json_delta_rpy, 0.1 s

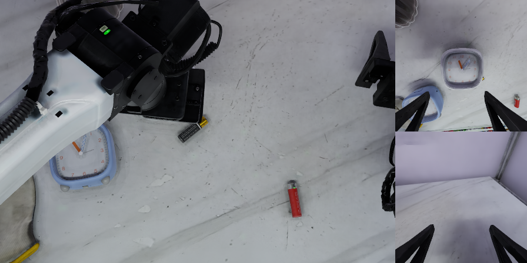R 417 -290 72, 95 -9 -30, -11 -99 -6, 94. L 325 70 86, 11 -3 -99, -7 -100 2, 95. Camera 154 0 753, 19 1 -98, 4 -100 0

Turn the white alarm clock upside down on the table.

{"left": {"position": {"x": 12.1, "y": -7.9, "z": 0.4}, "rotation": {"roll": -0.5, "pitch": -0.4, "yaw": 0.0}}}
